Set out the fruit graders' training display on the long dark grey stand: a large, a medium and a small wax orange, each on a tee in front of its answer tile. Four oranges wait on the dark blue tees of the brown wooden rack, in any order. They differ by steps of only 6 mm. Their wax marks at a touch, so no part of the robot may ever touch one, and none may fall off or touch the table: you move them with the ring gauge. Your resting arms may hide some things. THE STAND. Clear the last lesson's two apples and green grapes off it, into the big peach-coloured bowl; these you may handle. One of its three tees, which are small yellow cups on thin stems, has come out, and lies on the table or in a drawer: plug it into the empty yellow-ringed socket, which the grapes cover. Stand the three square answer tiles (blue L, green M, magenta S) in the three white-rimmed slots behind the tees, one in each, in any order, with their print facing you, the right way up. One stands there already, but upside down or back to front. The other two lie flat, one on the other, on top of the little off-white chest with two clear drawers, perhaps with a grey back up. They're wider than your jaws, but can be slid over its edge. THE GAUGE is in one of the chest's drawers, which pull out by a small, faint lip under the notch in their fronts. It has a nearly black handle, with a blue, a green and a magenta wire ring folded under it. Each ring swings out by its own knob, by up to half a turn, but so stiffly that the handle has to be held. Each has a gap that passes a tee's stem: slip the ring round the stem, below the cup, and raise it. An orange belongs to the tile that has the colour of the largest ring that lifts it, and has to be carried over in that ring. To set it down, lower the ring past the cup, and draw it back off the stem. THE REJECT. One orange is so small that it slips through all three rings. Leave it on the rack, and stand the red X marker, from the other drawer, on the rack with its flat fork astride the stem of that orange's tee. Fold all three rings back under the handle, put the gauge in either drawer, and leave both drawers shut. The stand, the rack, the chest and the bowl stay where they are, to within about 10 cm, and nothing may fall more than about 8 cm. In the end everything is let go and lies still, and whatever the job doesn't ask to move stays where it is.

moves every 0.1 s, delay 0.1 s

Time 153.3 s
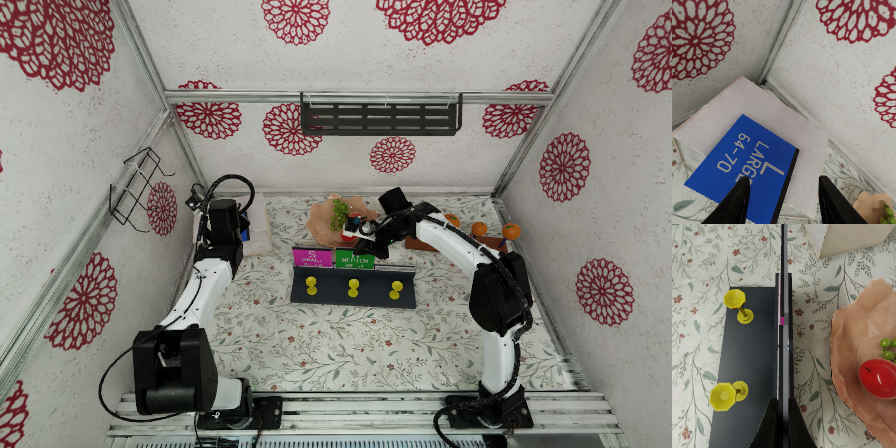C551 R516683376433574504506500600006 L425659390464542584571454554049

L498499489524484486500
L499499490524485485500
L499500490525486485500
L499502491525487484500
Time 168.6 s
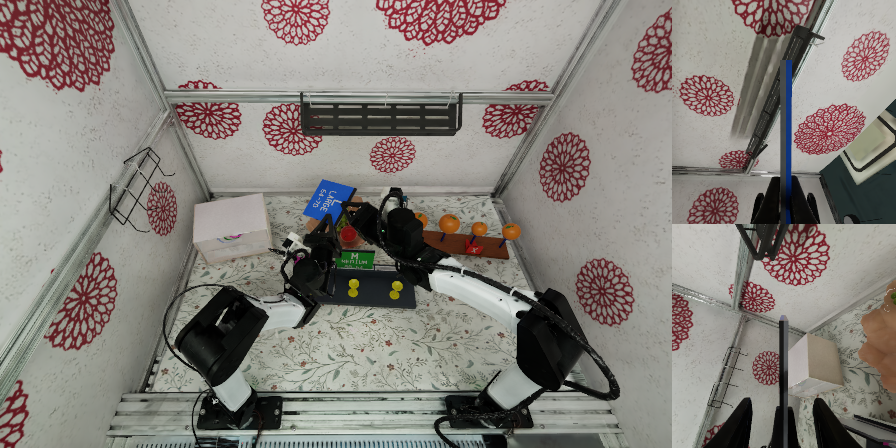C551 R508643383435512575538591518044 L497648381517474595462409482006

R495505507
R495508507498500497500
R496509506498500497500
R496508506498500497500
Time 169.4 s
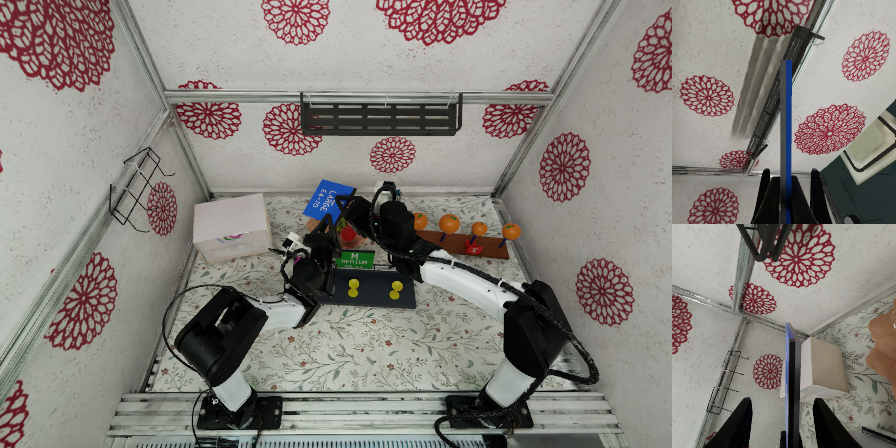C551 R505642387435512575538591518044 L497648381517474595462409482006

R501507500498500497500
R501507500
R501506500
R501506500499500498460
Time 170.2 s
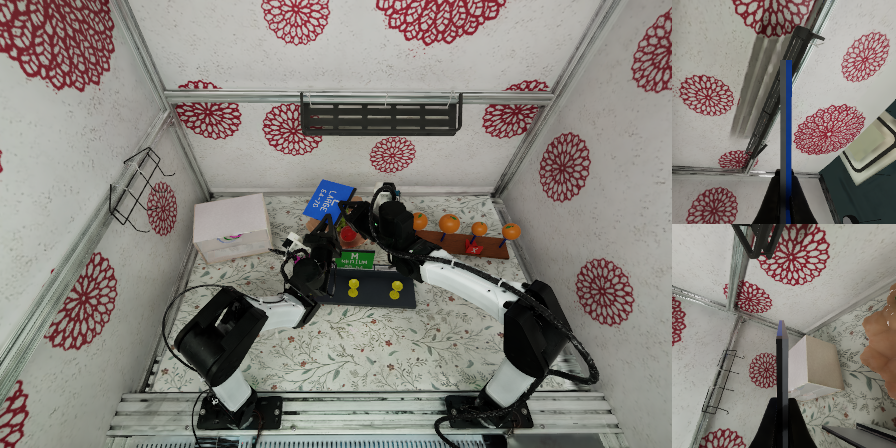C551 R505644387436515575539590516006 L497648381517474595461410483006

R500502500500499500495
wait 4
L500501500500500501529
L500500500500500501529
L500501500500500501521
R500498499
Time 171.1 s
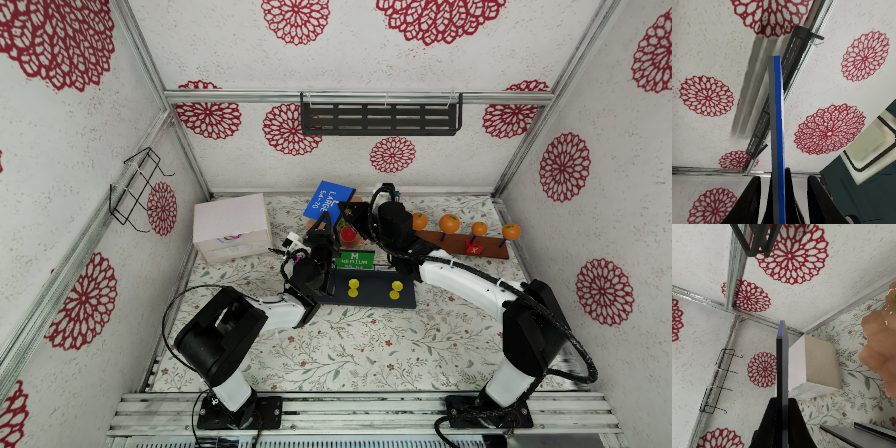C551 R505645387435516575540590516006 L497648381517474595462409482033

R501496499
R501495499
R501496499 L499502497
R501495499 L499503494
R501495499 L497505486
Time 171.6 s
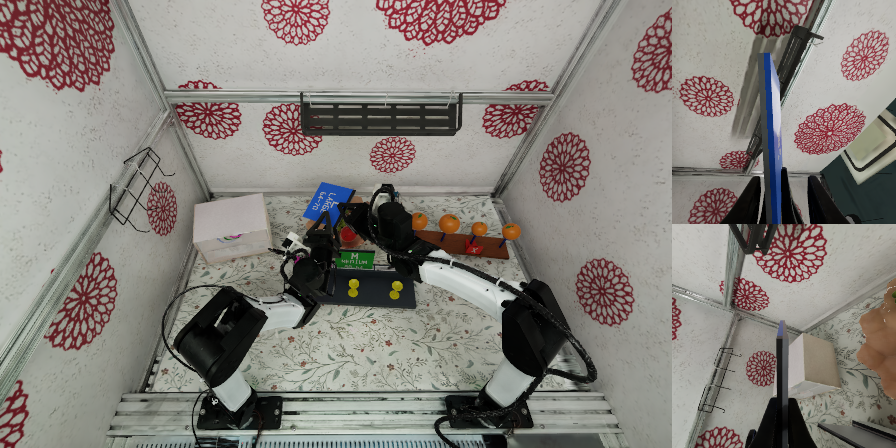C551 R505646387435516574540590516006 L497648381517474595463409482033

R500494499 L496505479
R502495501501500497495 L494513474497500508500
R505496503502500493495 L492520472495500516500
R509504504502497480495 L487527475491501529500
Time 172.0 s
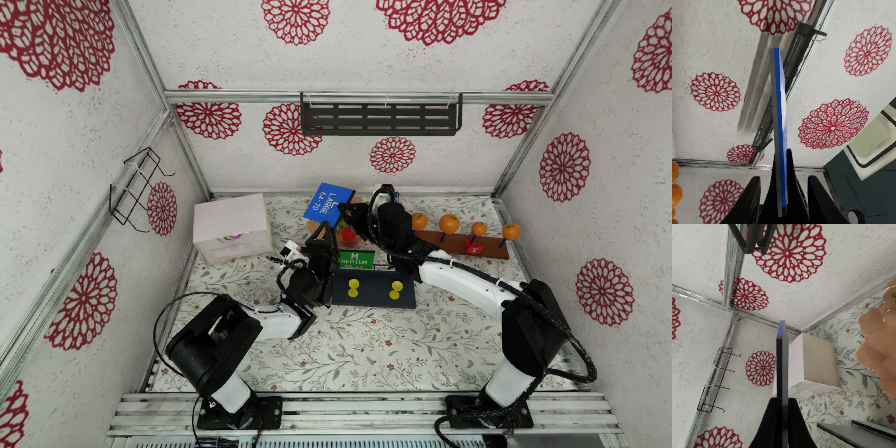C551 R505646387435517574542590516006 L496651374520476595465407484033

R514508506503495469495 L485534479487502538500
R520505510505492462495 L481536484486503546500
R524508511505489458495 L476539489484504552500
R527516509504486455495 L471541496483503555500
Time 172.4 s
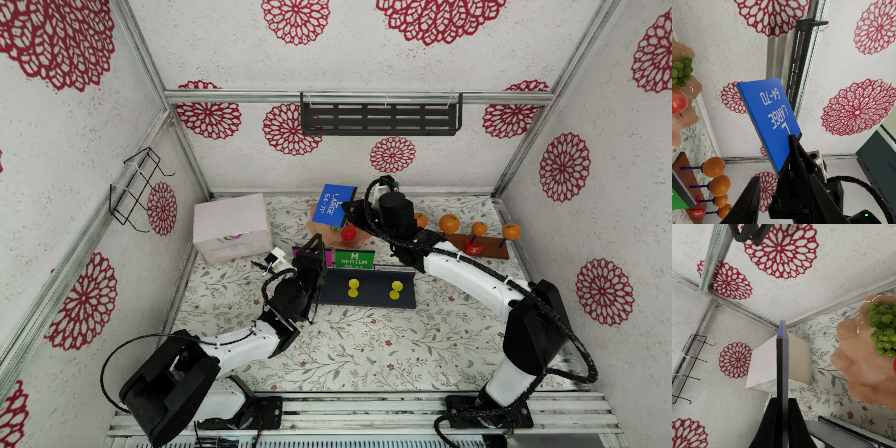C551 R508646389438530573561576522006 L490652365526488596494401489033

R528526507502484454495 L470543499482504557500
R529533502499481453495 L470540506482505558500
R531534499498479454495 L470532512483505557500
R533533495497476456495 L469523519485505555500
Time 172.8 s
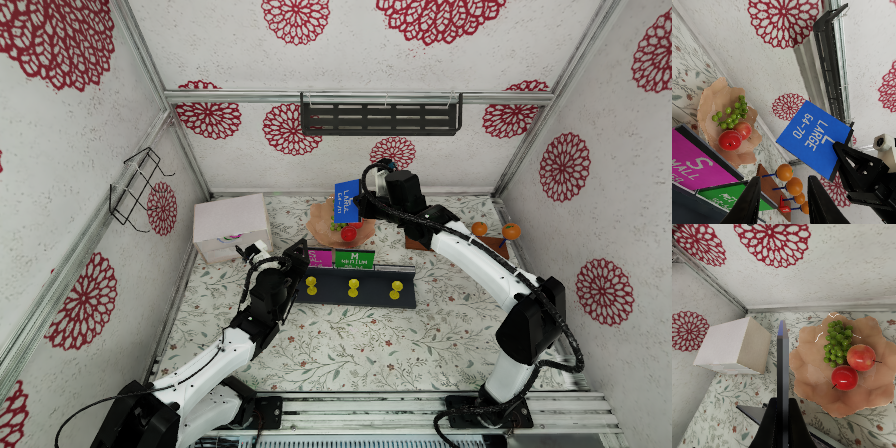C551 R515646393443546568580549534006 L480657365526509596537407498033

R536532491496474457495 L469518523487504553500
R537532487495471459495 L464520529489502549500
R538533484493469461495 L459522533491501546500
R540535479491467464495 L449528531493498540500
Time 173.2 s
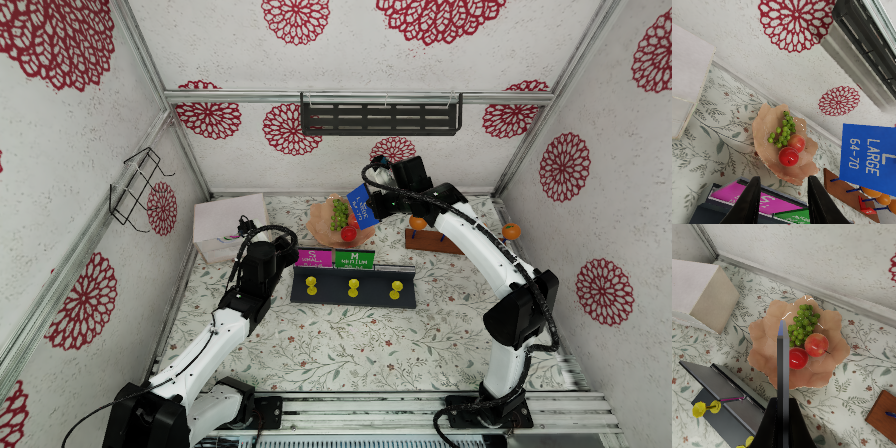C551 R526651394453568556583511555006 L467660374516530594580440506033

R541536476490465466495 L444528528496496536500
R541537471489463469495 L438531520497495532500
R540536468488461471495 L434532515498495530500
R537536464487460475495 L434537506497494527513
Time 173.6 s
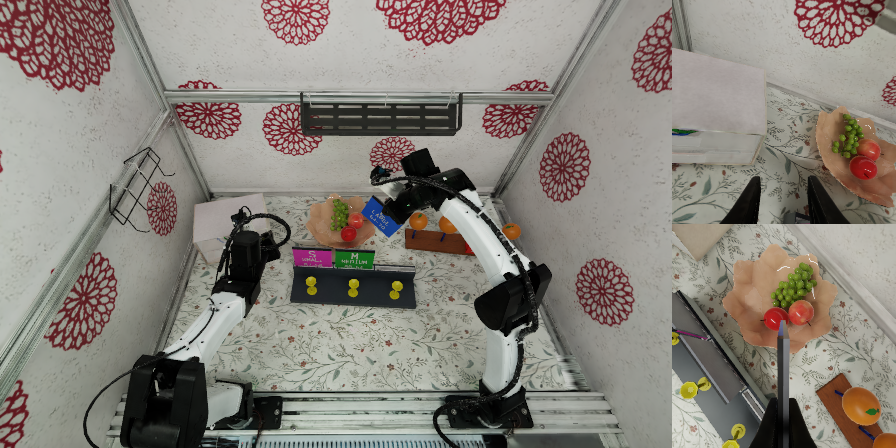C551 R538658391463584540562490578006 L449670382498539592595471514033

R535536461486459479495 L436540500495494524513
R529536458485462483495 L449532497496495519530
R523535457484465487495 L459524497497496514523
R513534460484472490495 L473515505499498509518
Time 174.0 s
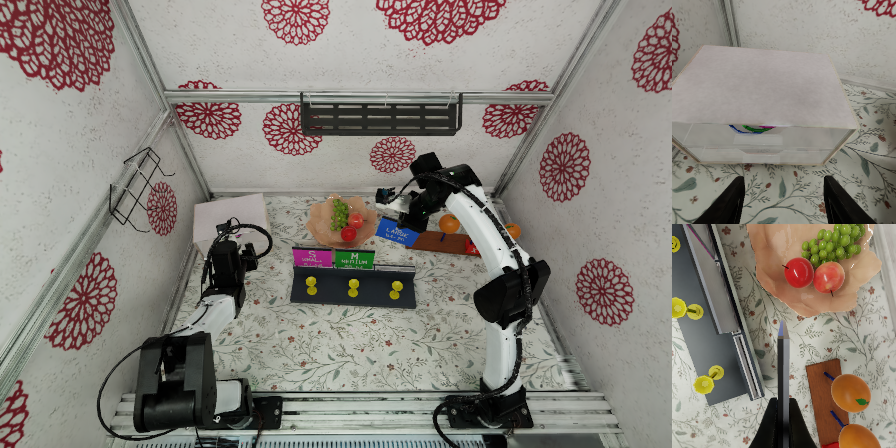C551 R547664386470592525533486593006 L431682381483543589597492523056

R506529463484479493495 L482511511500499505506
R501523471487486496495 L488511516
R498520476489492498495 L490509520
R497519480490495499495 L491504520501499501500
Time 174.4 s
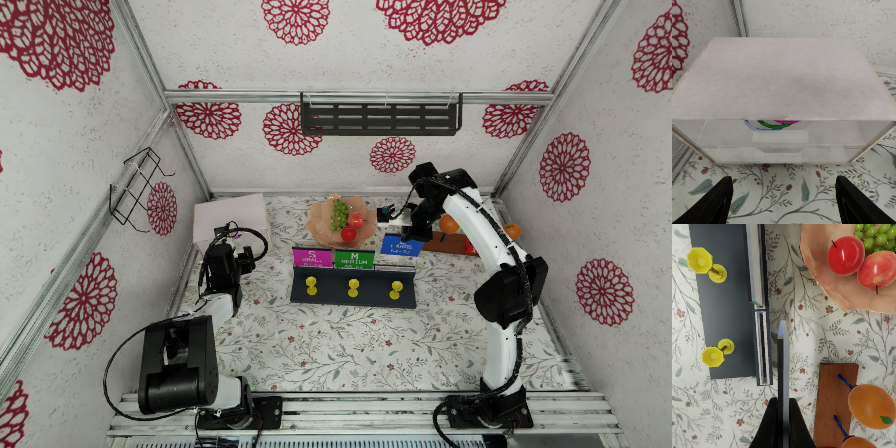C551 R550672379474596511510491599006 L425688382479545587597500524073

R494516483491497500495 L491500519
R492510486493498501495 L492497514
R493508486494498501495 L493497510
R495507485493499500495 L493497507
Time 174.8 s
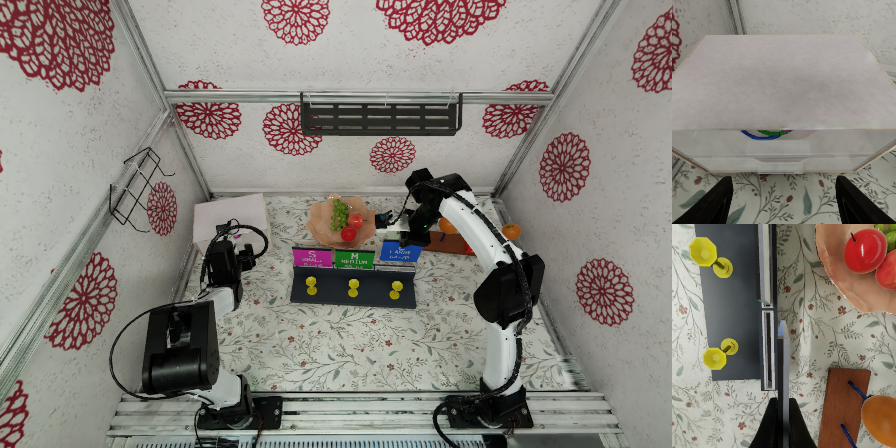C551 R549677378475596507507494600006 L424690386479545587597500523073

R497505485493499500495 L493497506
R498501485493500500495 L493497506
R498501485493500500495 L493497506
R499502485493500500495 L494498505
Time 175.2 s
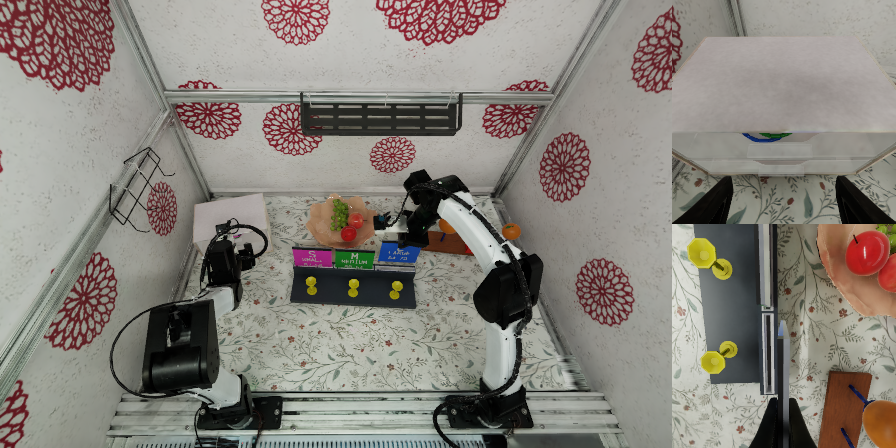C551 R549678378474596507506494600006 L423690386479544587597500524073

R499502485493500500495 L497499503
R499501486493500500495
R500501488494500500495
R500501491496500500495
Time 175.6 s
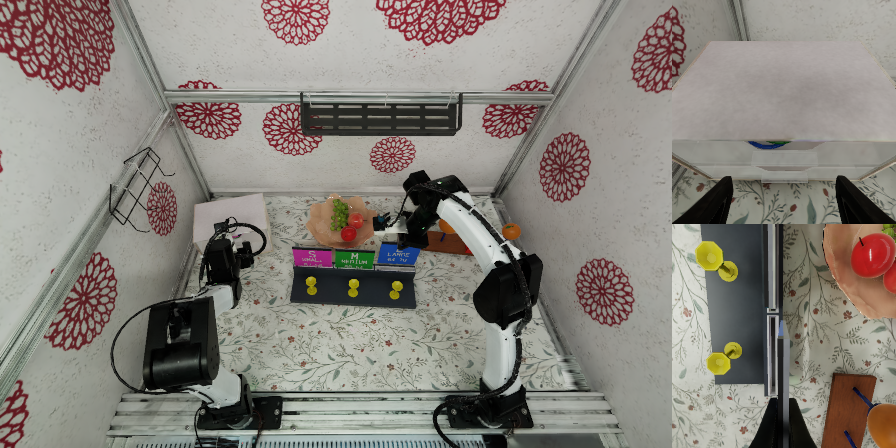C551 R548678377474596505506496600006 L422689387478544587597500524073

R500500496
R500500499
hold
hold
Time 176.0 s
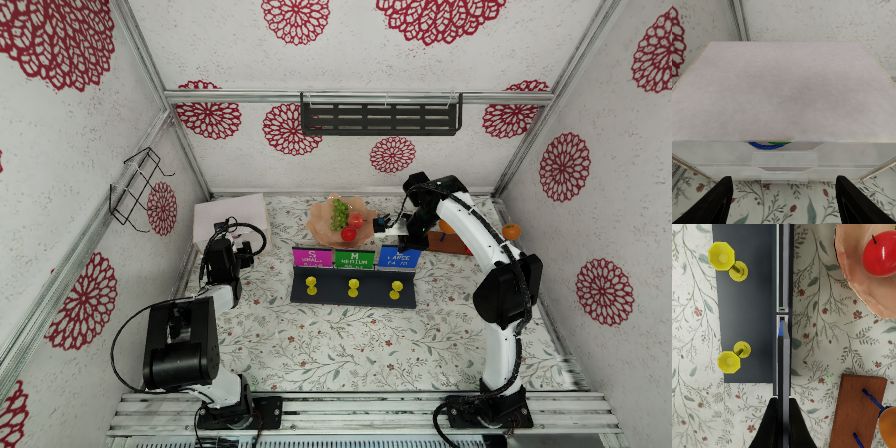C551 R548678374474597502505500600006 L422689387478544587597500524073

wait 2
R500501501500500500504 L500501501
L499501503
R499502501 L498503506
R498503501 L498503508
R498503501 L498502507
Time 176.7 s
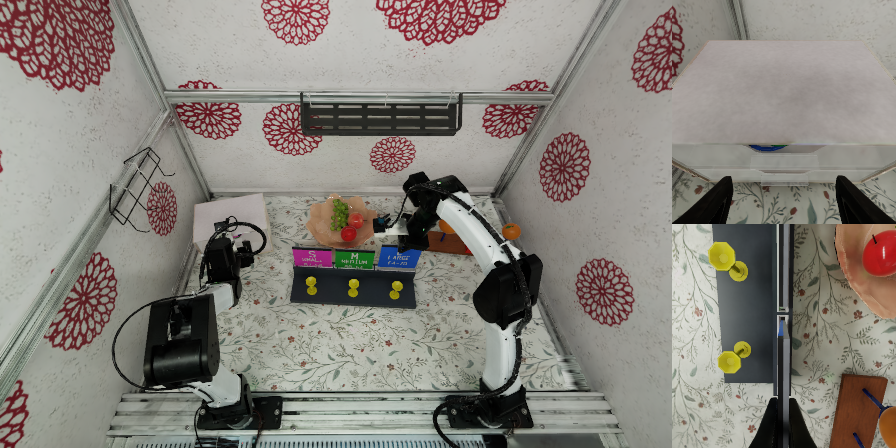C551 R548678374474597501506500600006 L422690388478544587597500524073

R498504501 L498501506
R498505501 L498501506
R499505501 L498502507
R499506500 L499502506
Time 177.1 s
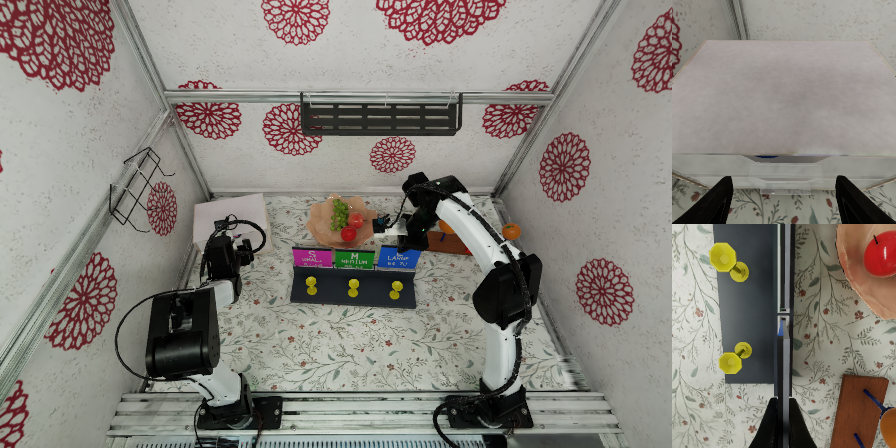C551 R548679374474597501506501600006 L421691391478544587597500525073

R499506501 L500502505
R499505501 L500500503
R499503501
R499501501
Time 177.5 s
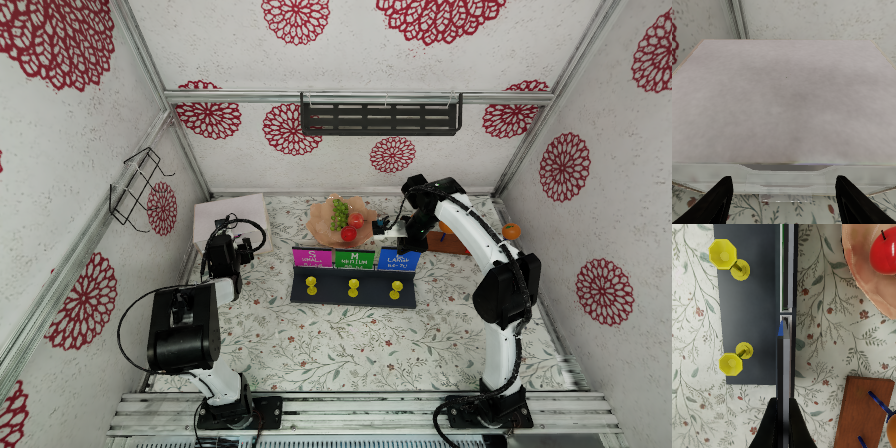C551 R548680374474597500506502600006 L421692392477544587597500525073

hold
hold
hold
hold
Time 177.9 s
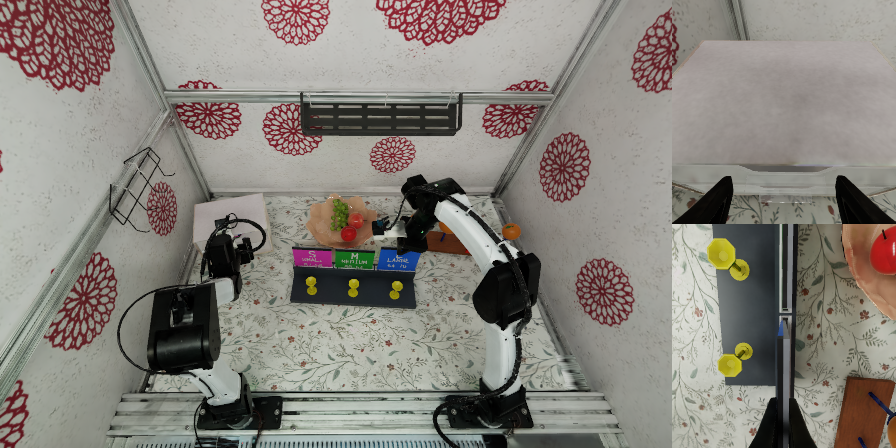C551 R548681374474597500506502600006 L421692392477544587597500525073

hold
R500498501 L500501500500500500494
R500498500 L500500500500500500494
R500498500 L500501500500500500489
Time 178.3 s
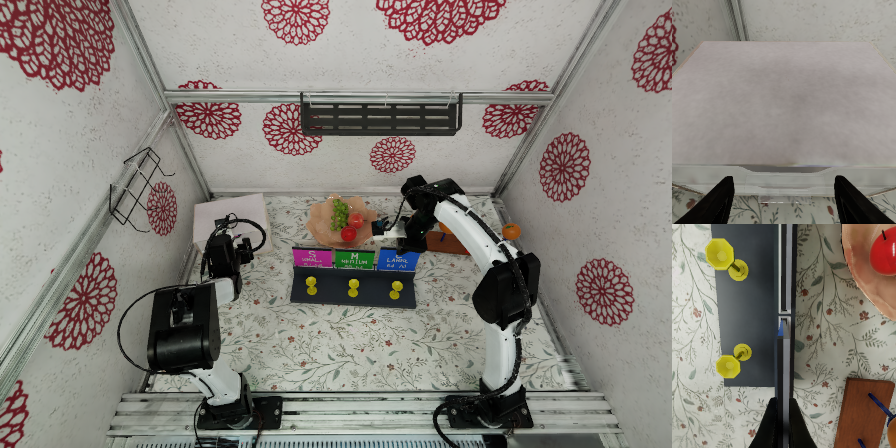C551 R547681374474597500506501600006 L421692392478544587597500525072

R500498500 L500500500500500500489
R500497500 L500500500500500500489
R500497500 L500500500500500500489
R500497500 L500500500500500500489
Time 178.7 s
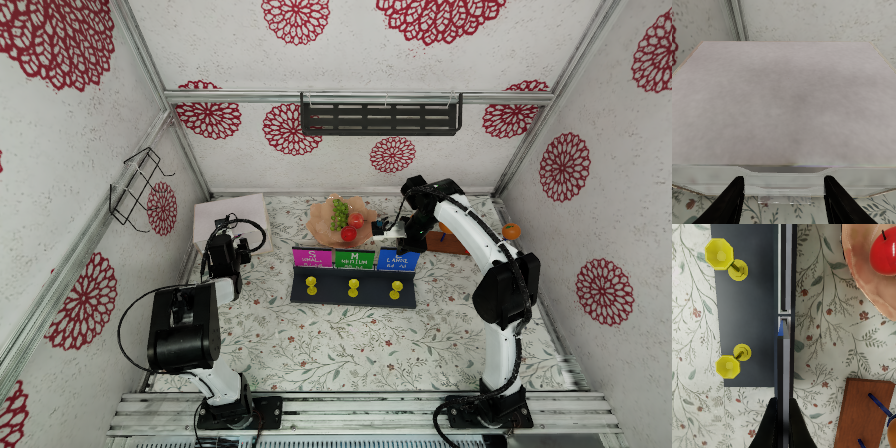C551 R547681374474597500506501600006 L421692392478544587597500525056

R500498500 L500500500500500500494
L500500500500500500494
L500500500500500500494
L500500500500500500504
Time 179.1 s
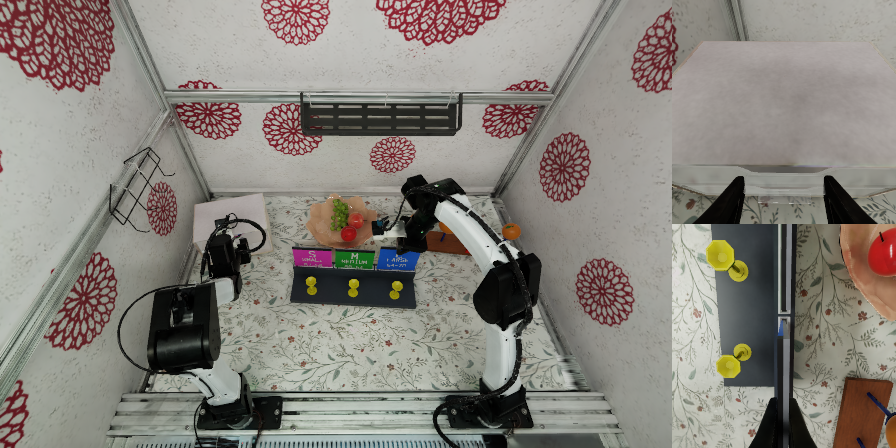C551 R547680374474597501506501600006 L421692392478544587597500525056

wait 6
R500501501 L503500496
R500502502 L505500493
R500504502 L507500483
R500507502 L508501474
R500509502 L511502461
R500512501 L513502455498500500500
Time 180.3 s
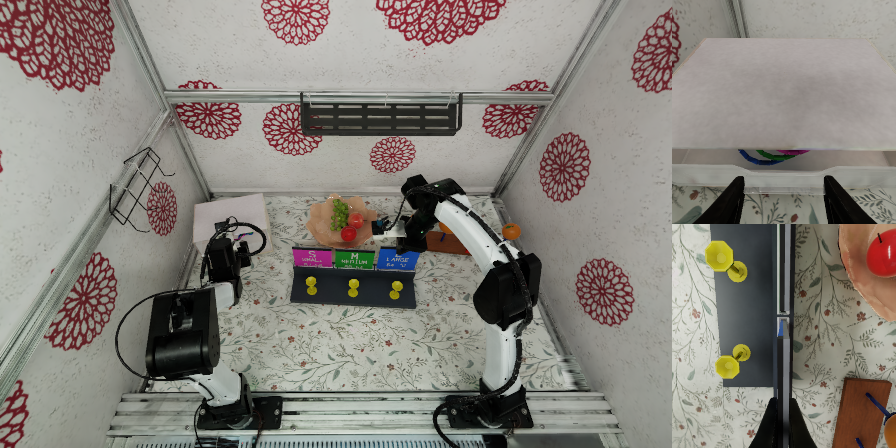C551 R547681374474597501506500600006 L422692388478543587597500524056

R501509500 L514503452
R501507500 L514503452
R501504500 L510503466
L510503468
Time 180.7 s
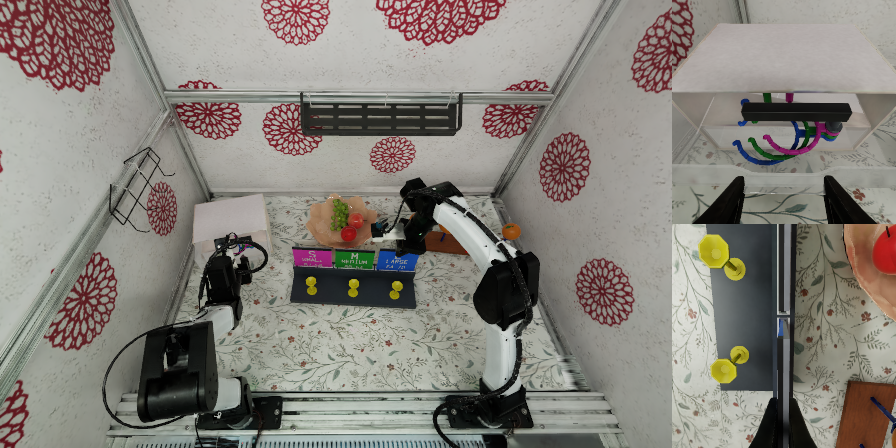C551 R547684374474597501506501600006 L425692375478544587597500524056

L510503468
L510503466
L509503469
L507503479
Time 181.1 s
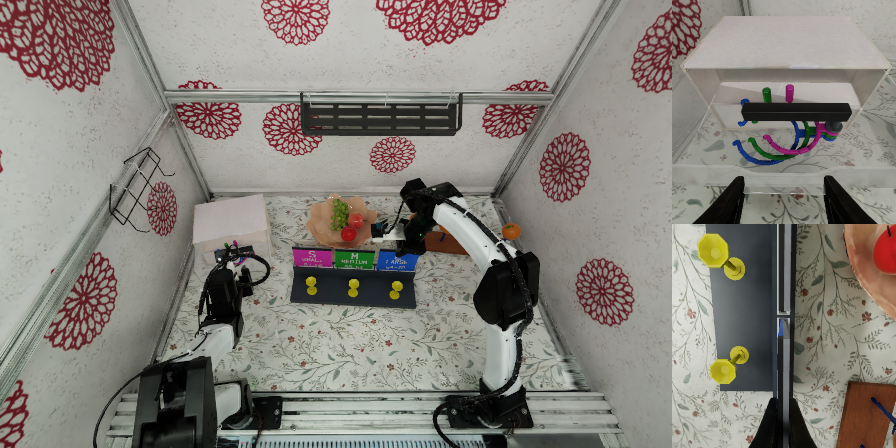C551 R547684374474597501506501600006 L427691366478544587597500524056

L506503485500500500500
L504503491
L503503493
L503502495
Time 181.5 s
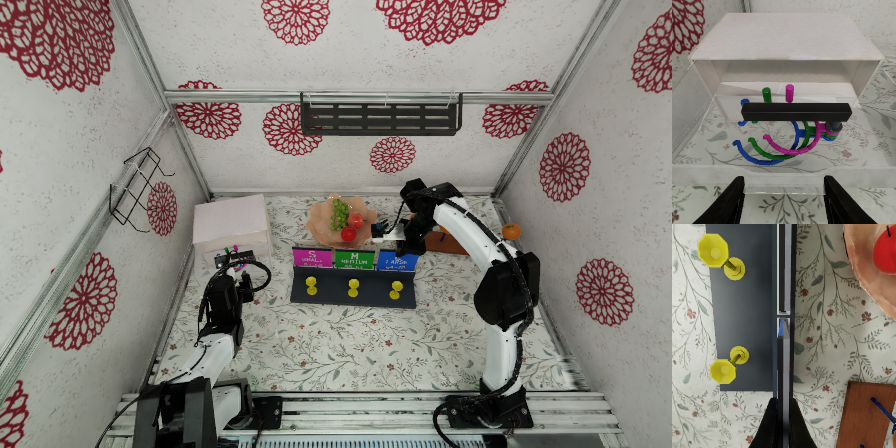C551 R547684374474597501506501600006 L428691362478544587597500524056

L503502495
L503502495
L503502495
L503502496500500500518
L502501498500500500518
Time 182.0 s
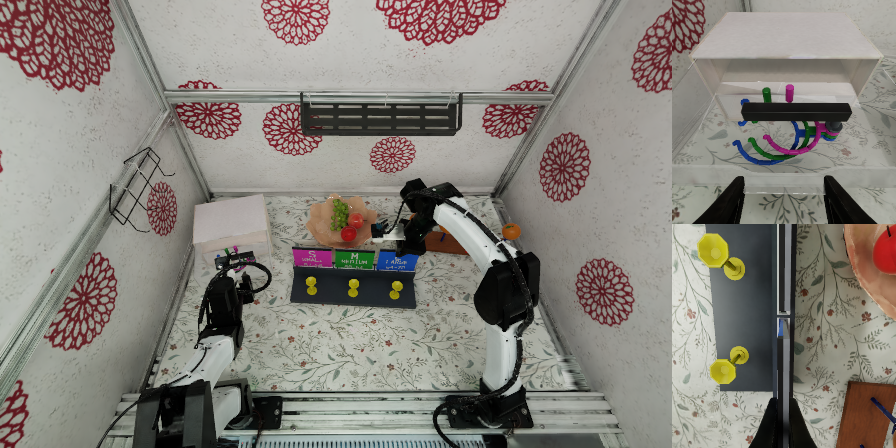C551 R547684374474597501506501600006 L429692362478543587597500524058

L501502499499500500513
L499503498
L499504498
L499504498
L499504498
L499503499
L500501497
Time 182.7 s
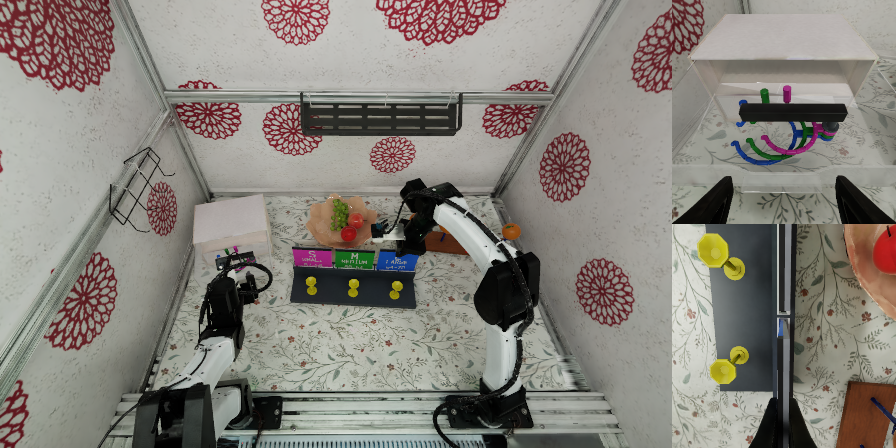C551 R547684374474597501506501600006 L429691361479543588597500524073

L500498496
L501499489495499499500
L501501483492500498500
L502500478487500497500
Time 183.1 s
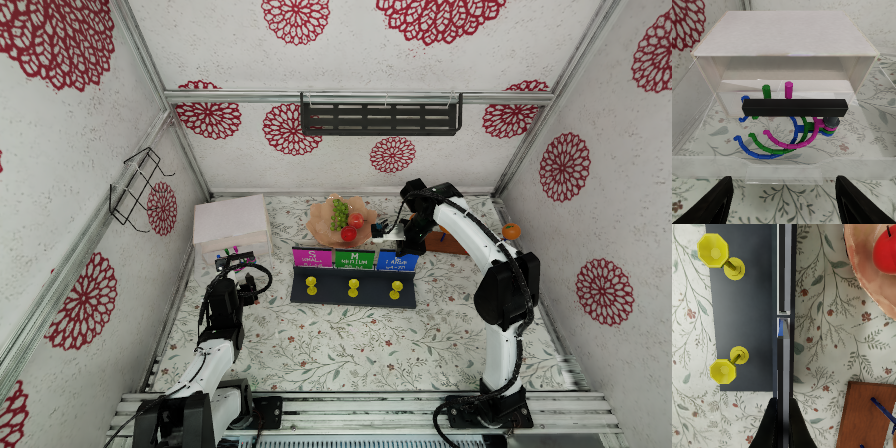C551 R547684374474597501506501600006 L429691359478545587597500524073

L502497477484501496500
L502490482481501495500
L500487485479501494500
L499488493477500493500
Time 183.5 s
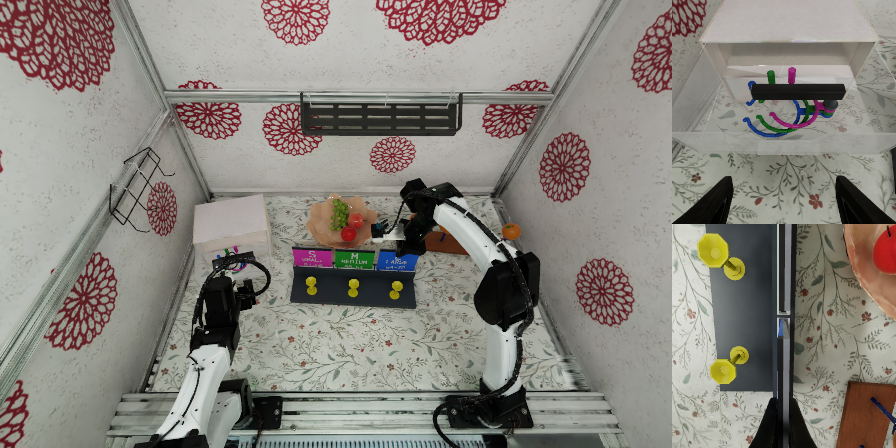C551 R547684374474597501506501600006 L429688354479555581597502524073

L500490499475500492500
L501492508475500492494
L500495511476500492494
L500498507481500493491
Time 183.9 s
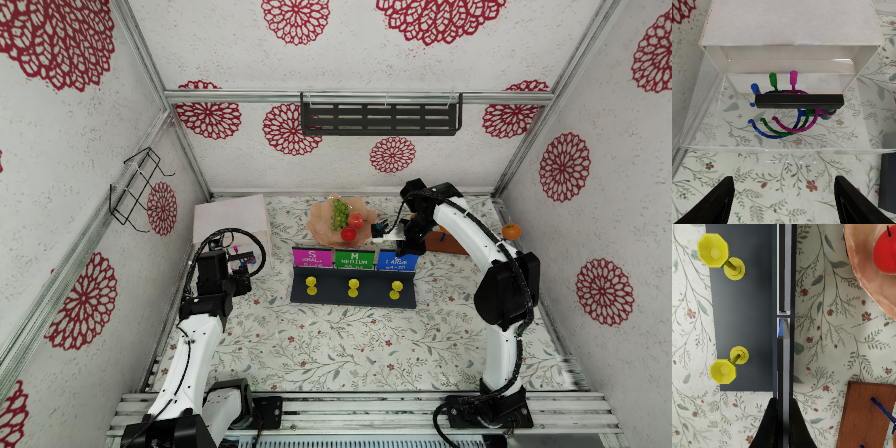C551 R547684374474597501506501600006 L429682357481572567597502525070

L500496505487500494489
L500495506491500495489
L500496508492500496489
L500495509494500497491
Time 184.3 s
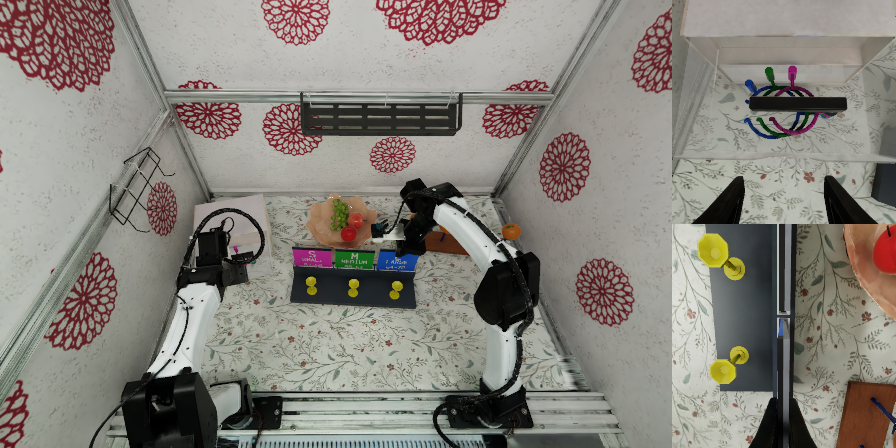C551 R547684374474597501506501600006 L428681360484582556597502525055

L499495507496500497494
L500494507497500497491
L500494508498500497492
L499493509499500498495
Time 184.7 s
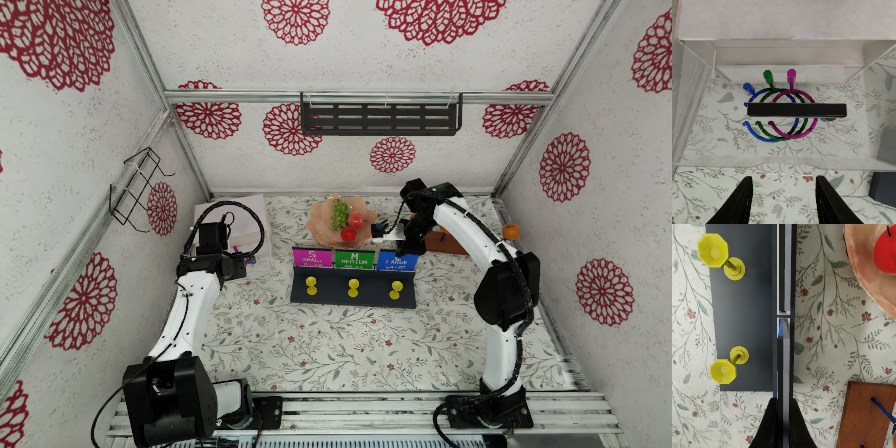C551 R547684374474597501506501600006 L428681362485584552597502525045

L499494509
L499495506
L500495505
L500495504
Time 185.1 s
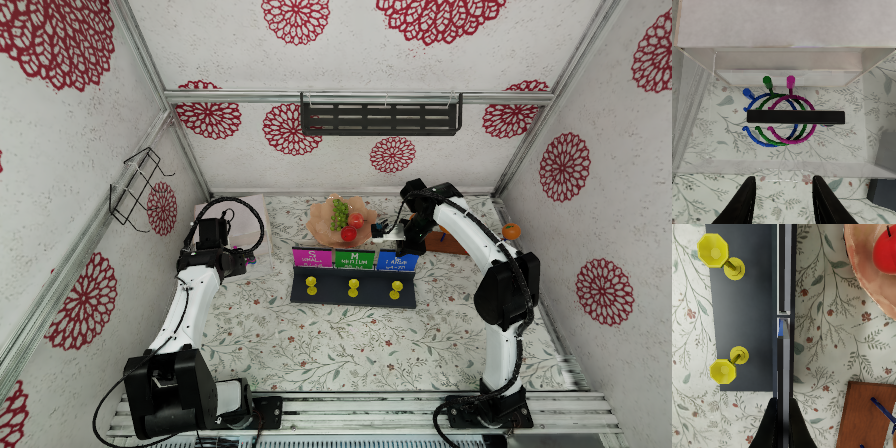C551 R547684374474597501506501600006 L428680364485585551597502525040

L500495504
L500496504
L500496504
L500497503
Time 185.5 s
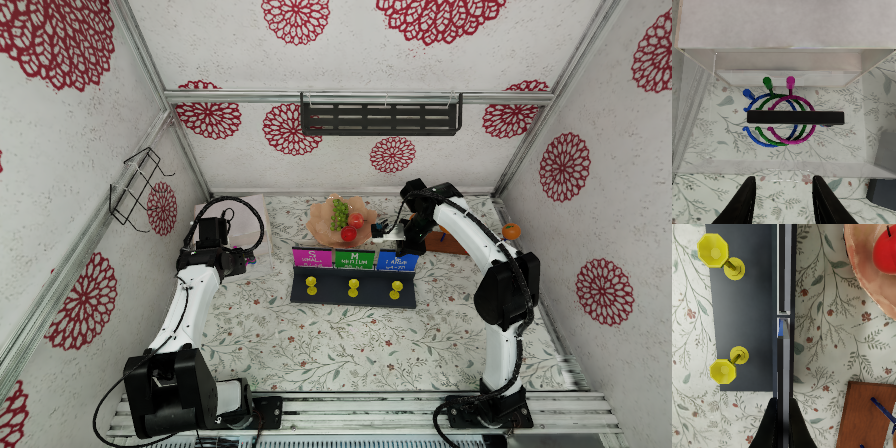C551 R547684374474597501506501600006 L428680364485585551597502525040

L500498502
hold
hold
hold
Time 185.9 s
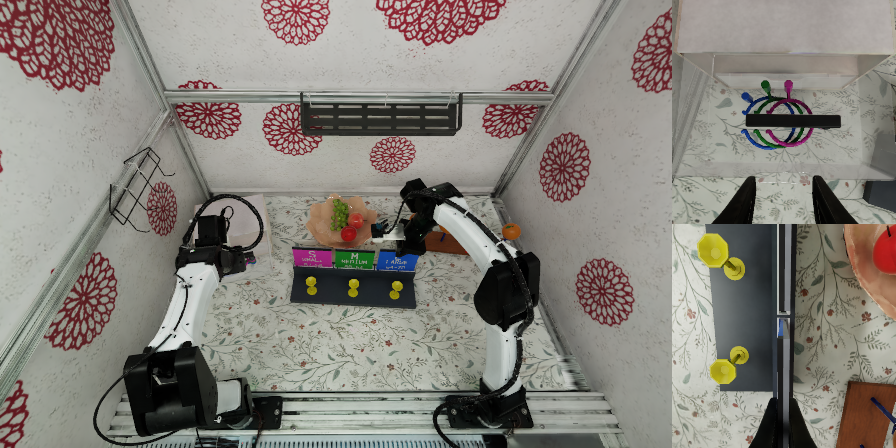C551 R547684374474597501506501600006 L428679365486585551597501525040

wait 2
R500501500500500500490 L500500500498504501500
R500501500 L500499500495508503500
R500503500 L503500500489519508500
R499504500 L507501499483529512500
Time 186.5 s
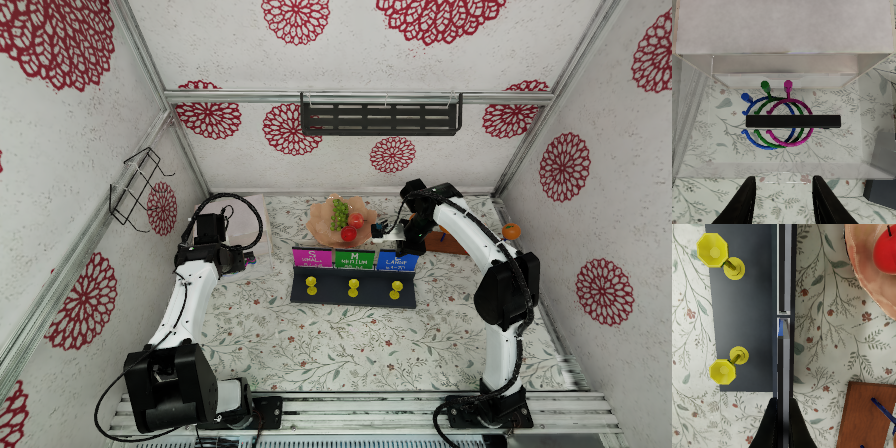C551 R547684374474597501506501600006 L428678365487586550598502522040

R499506500 L508500501480538514500
R500506500 L509499502477544515500
R500504500 L510499503477548514500
R500502500 L511500502476550513500
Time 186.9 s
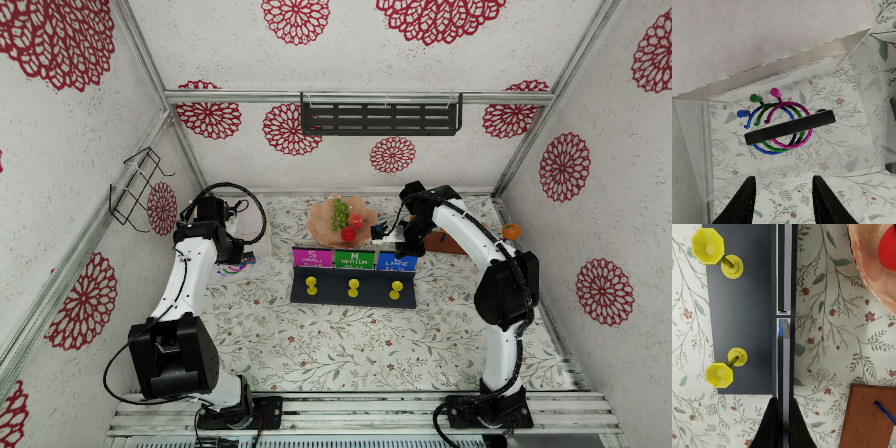C551 R547686374474597501506501600006 L428676369490592539598515489040

L513502499476552511500
L514503497476553509500
L514504495476554506500
L515505494476554505500
